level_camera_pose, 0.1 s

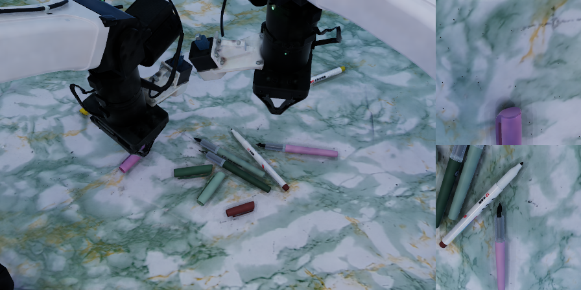R 83 585 410, 0 100 0, 14 0 99, 31. L -120 666 386, 1 100 1, 75 0 -66, 40. Camera 707, 0 87 50, 100 0 0
R521646352500600500514500599031 L470666346501600501575500434040

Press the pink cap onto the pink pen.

L470669346499600500576501435039
